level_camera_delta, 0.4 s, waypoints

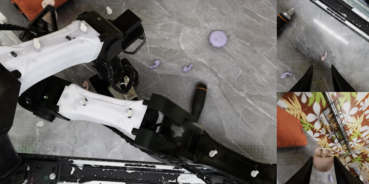R -204 605 357, 20 2 98, 56 -82 -10, 49. L -38 744 207, 22 92 -33, -85 2 -53, 45. Camera 803, 0 96 29, 100 0 0

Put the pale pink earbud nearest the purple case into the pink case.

R499522503498499493457 L494512498501507504499
